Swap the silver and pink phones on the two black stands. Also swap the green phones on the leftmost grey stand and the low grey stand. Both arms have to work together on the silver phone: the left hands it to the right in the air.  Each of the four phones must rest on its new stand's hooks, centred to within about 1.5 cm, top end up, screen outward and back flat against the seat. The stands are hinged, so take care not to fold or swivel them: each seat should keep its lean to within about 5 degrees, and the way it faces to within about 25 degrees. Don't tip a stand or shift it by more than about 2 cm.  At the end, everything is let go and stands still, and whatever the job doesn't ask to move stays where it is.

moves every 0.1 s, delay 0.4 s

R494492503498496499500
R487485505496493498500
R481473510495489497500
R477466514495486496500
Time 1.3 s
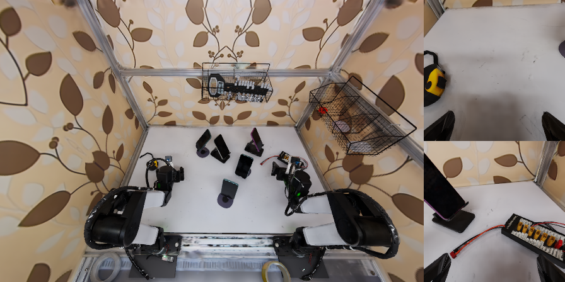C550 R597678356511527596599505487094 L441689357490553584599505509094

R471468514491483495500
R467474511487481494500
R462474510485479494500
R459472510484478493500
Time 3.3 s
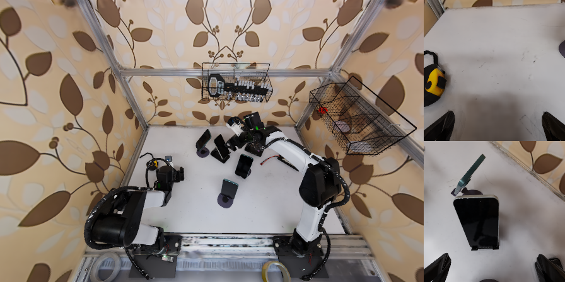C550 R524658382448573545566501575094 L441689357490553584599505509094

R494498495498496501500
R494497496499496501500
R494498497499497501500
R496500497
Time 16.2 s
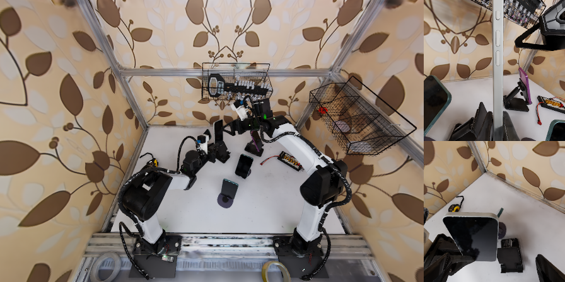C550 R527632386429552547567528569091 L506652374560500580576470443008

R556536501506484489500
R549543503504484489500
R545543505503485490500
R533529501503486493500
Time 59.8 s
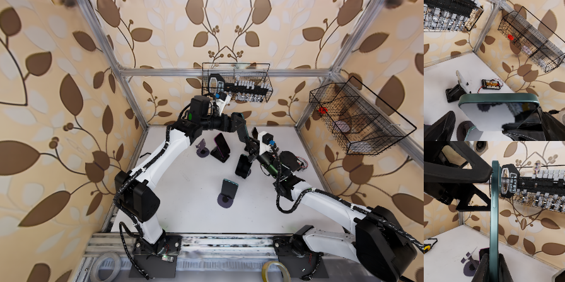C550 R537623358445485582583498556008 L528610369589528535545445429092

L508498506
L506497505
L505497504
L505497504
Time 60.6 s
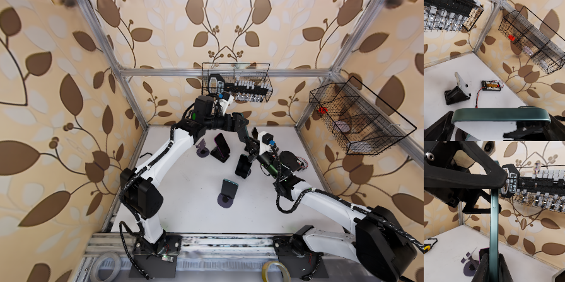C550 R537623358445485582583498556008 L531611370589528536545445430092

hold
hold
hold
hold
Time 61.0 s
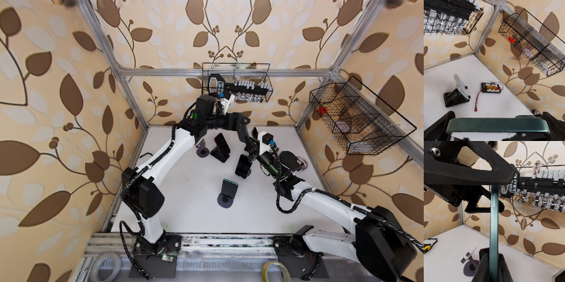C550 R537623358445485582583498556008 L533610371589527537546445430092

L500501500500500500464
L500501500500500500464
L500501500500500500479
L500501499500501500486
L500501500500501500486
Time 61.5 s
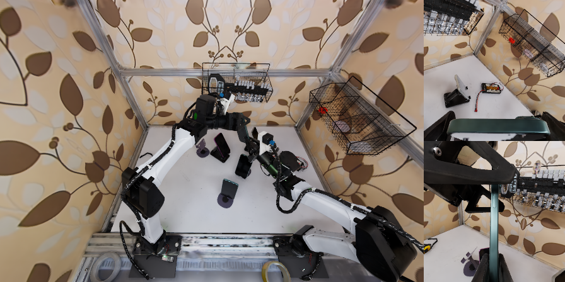C550 R537623358445485582583498556008 L533610371589527537546445430077

L500501500500501500486
R500500501500500500527
R500500501500500500527
R500501501500500500521
R499504502 L499497498
R499507502 L499495497
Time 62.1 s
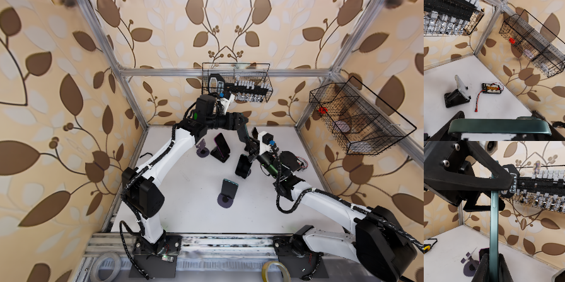C550 R537623358445484582583498556012 L533610371589527537546445430071

R499507502 L499495497
R499507502 L499495498
R506509493 L498495498
R514511484 L499495498
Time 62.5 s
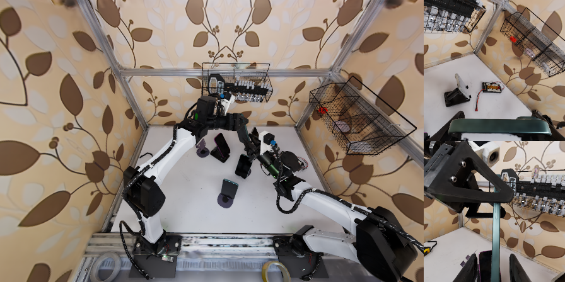C550 R537621357445482582583498556033 L533612372589528537546445430071

R522513473497501499500 L499495498
R526511466498500499500 L499496498
R524522471492494498500 L498495499
R521538478484489496500 L499495499
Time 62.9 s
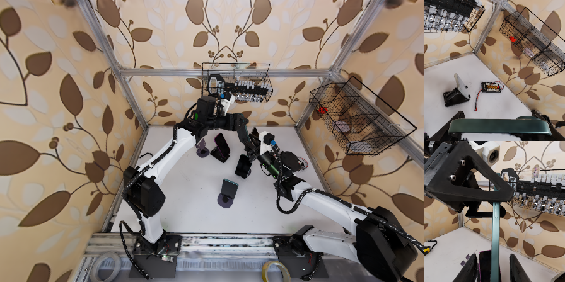C550 R538623356445483582583498556033 L533612371589528536546445430071

R515554484476483493505 L499496498
R510564482471479493505 L499496498
R507567478469476493505 L499496499
R506567474468474494500 L499496499
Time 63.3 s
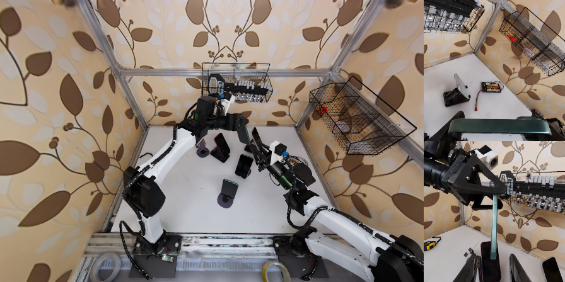C550 R548625346443485581582499557034 L533612371589528536546445430071

R506565471468473495500 L499496499
R506563469468473495500 L499497499
R504557470471474496505 L500498499
R503546471475475497505
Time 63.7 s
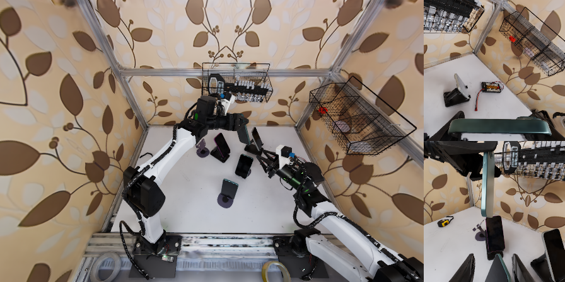C550 R555641342431508572572510568040 L533611371589528536545445430071

R502532473481479499500
R501524475485483500500
R498514478490487501500
R496506483493491502500
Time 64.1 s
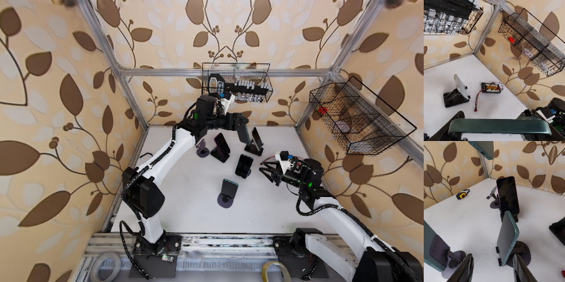C550 R559658338420530552560527576044 L533610371589527536545445430071

R496501488495494503500
R497499491496495503500
R498498493497496503500
R498497494497496504500
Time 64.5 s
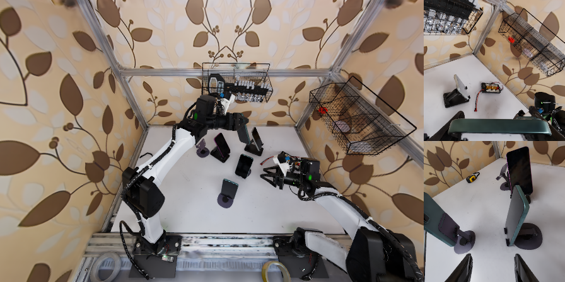C550 R560663334417535543553531579044 L533610371589527536545445430071

R498498495497498503500
R499500496497498502500
R499500497
hold
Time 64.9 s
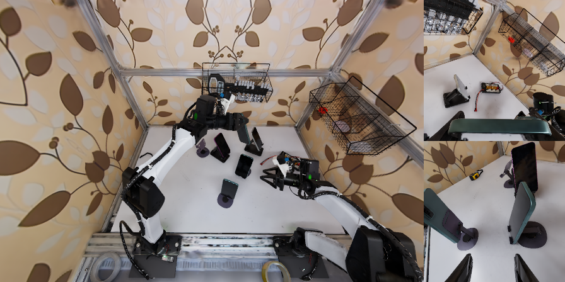C550 R559662333415535540551532580044 L533610371589527536545445430071

hold
hold
hold
hold
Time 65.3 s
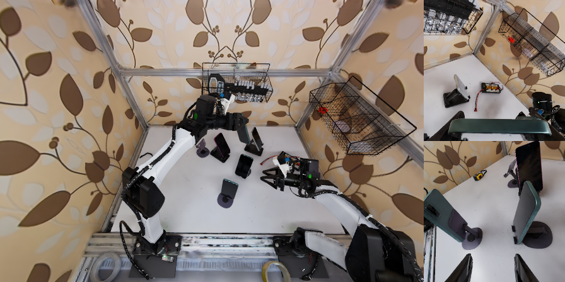C550 R559662332414534538549535580044 L533610371589527536545445430071

R503500513
R505499525
R508499538501499500500
R509498543
R506497531503499501500
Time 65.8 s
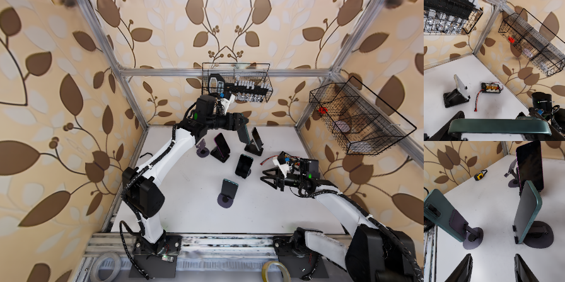C550 R559662332414534537549536580044 L533610371589527536545445430071

R498499525503498501500
R491501523503498501500
R483504523
R476506519
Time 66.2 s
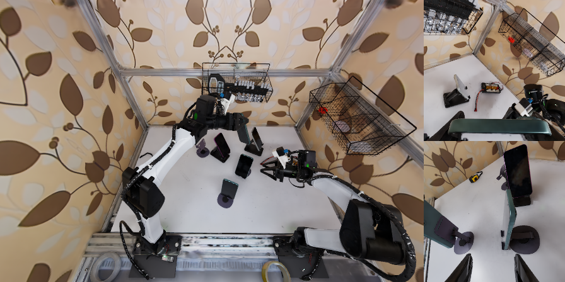C550 R562663345414535537549537579044 L533610371589527536545445430071

R482504511
R486506512
R488510511500504498500
R486514510499503497500
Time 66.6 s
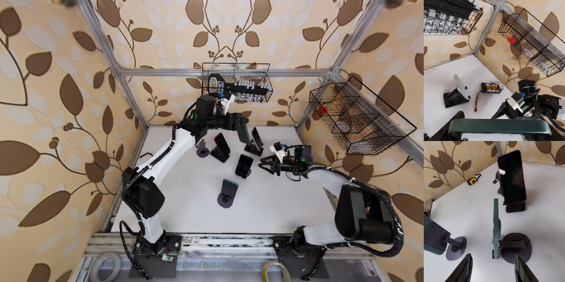C550 R558664350412533534545537581044 L533610371589527536545445430071

R489514508498503497500
R492513507498504498500
R493512507499504498500
R492511507500504498500
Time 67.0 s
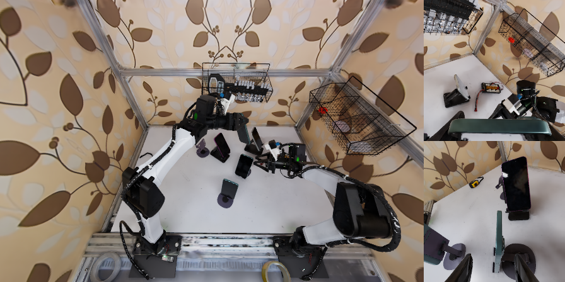C550 R552663353411531534544535583044 L533610371589527536545445430071

R492513506499504498500
R492513505499504498500
R494513504499504497500
R496512503499503497500
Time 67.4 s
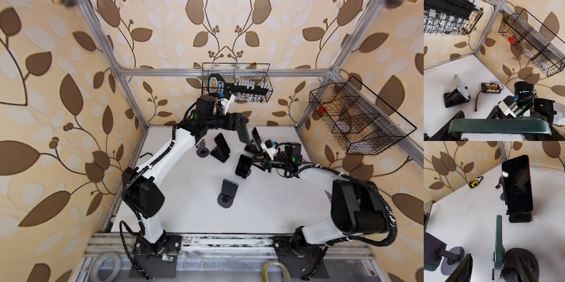C550 R550664354411531534544536582044 L533610371589527536545445430071

R499511503499503498500
R500511502498503498500
R500510502499503498500
R500509502499503498500
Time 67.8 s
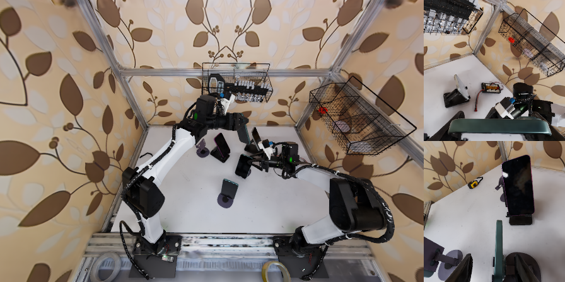C550 R548665355411531534544535582044 L533610371589527536545445430071

R500509502499503498500
R500508501499503498500
R500507500
R500503500
